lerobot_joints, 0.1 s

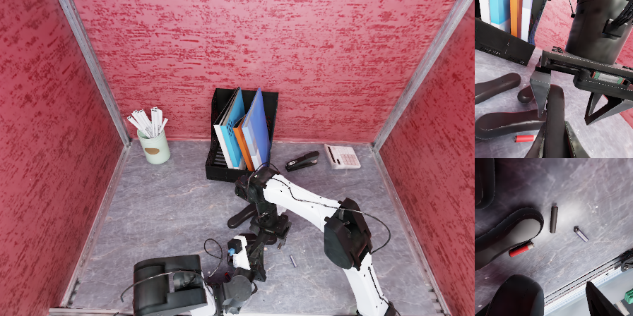R joints 46 127 111 -93 -3 73, 239 -45 99, -26 -20 -94, -43 -85 30, 73. L joints -76 103 18 75 -48 -39, 205 3 113, 88 -46 -11, -35 -79 50, 20. Camera -111 81 910, 65 -1 -76, -1 -100 1
{"right_j1.pos": 45.9, "right_j2.pos": 127.0, "right_j3.pos": 110.9, "right_j4.pos": -92.6, "right_j5.pos": -3.4, "right_j6.pos": 73.3, "right_grip.pos": 75, "left_j1.pos": -76.1, "left_j2.pos": 103.1, "left_j3.pos": 17.9, "left_j4.pos": 74.9, "left_j5.pos": -48.1, "left_j6.pos": -38.6, "left_grip.pos": 21}

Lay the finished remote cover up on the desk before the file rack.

{"right_j1.pos": 44.8, "right_j2.pos": 119.1, "right_j3.pos": 102.4, "right_j4.pos": -80.0, "right_j5.pos": -5.9, "right_j6.pos": 72.2, "right_grip.pos": 77, "left_j1.pos": -76.1, "left_j2.pos": 103.9, "left_j3.pos": 17.6, "left_j4.pos": 75.5, "left_j5.pos": -47.0, "left_j6.pos": -74.4, "left_grip.pos": 0}
